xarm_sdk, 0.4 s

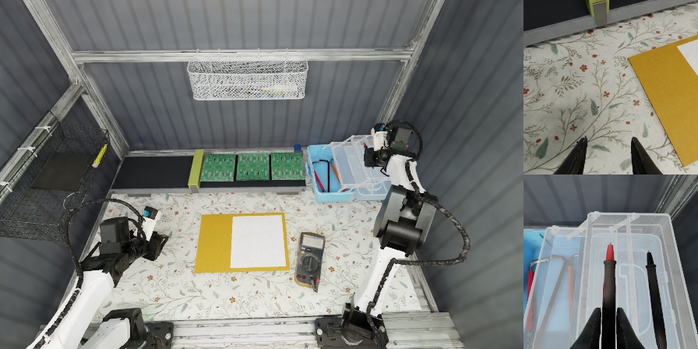R 550 -478 165, 72 -1 -69, 0 -100 1, 12. L 266 274 113, 66 -25 -71, -35 -94 0, 37. Camera -118 -56 891, 63 -1 -78, -3 -100 -1
right.set_servo_cartesian([549.9, -478.2, 164.6, 179.2, -46.4, 0.6])
right.set_gripper_position(109)
left.set_servo_cartesian([266.3, 273.7, 112.6, -179.8, -44.8, -20.6])
left.set_gripper_position(350)

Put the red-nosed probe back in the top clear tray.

right.set_servo_cartesian([552.1, -479.7, 141.0, 180.1, -44.7, 0.0])
right.set_gripper_position(0)
left.set_servo_cartesian([266.4, 273.6, 112.9, -179.8, -44.8, -20.7])
left.set_gripper_position(357)
